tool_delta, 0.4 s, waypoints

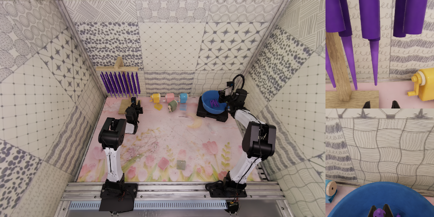R 410 651 686, -19 25 95, 98 1 20, 9. L -191 741 671, 3 3 100, 100 1 -3, 22. Camera 881, 0 77 63, 100 0 0

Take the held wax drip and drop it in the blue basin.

R497505499498499500491 L506496504502502500501
